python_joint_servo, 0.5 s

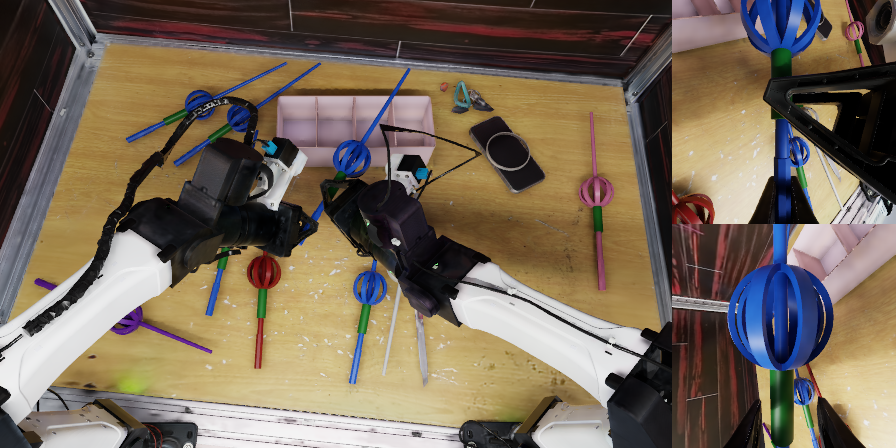R joints 44 88 53 6 9 79, 343 -4 175, 72 50 -48, -23 -48 -85, 40. L joints -33 84 63 -28 23 -19, 293 36 175, 29 -66 -70, -47 -73 50, 11. Camera 1 6 846, 40 -2 -92, 0 -100 2
right.servo_j([0.763, 1.534, 0.926, 0.106, 0.150, 1.386])
right.gripper.move(0.040)
left.servo_j([-0.575, 1.466, 1.102, -0.494, 0.399, -0.333])
left.gripper.move(0.011)

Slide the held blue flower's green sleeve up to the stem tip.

right.servo_j([0.767, 1.541, 0.932, 0.129, 0.161, 1.399])
right.gripper.move(0.029)
left.gripper.move(0.010)
